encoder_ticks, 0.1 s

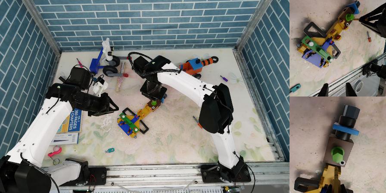R joints 44 125 116 -77 3 73, 320 -6 109, 8 1 -100, -49 -87 -4, 10. L joints -12 71 62 -62 34 -21, 228 157 188, 14 -61 -78, 0 -79 61, 24. Camera -100 31 833, 51 0 -86, -2 -100 -1
2550,3473,3364,1174,2084,2882,10,1910,2853,2757,1344,2436,1807,24

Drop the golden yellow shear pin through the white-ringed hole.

2546,3486,3346,1167,2054,2897,0,1908,2844,2749,1353,2432,1803,25
